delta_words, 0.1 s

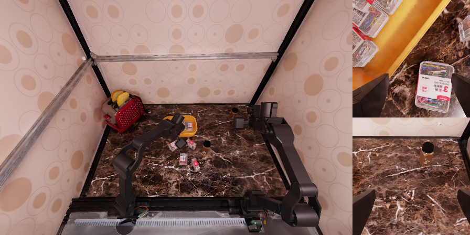R 363 591 477, 1 65 76, 100 -1 -1, 86. L -14 792 499, 13 92 36, 67 19 -72, 63. Camera 876, 0 77 64, 100 1 0

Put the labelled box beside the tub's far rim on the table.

R right 0 tipaway 0 L right 12 up 10 away 39 tipaway 1 ccw 12 tipright 3 close 1
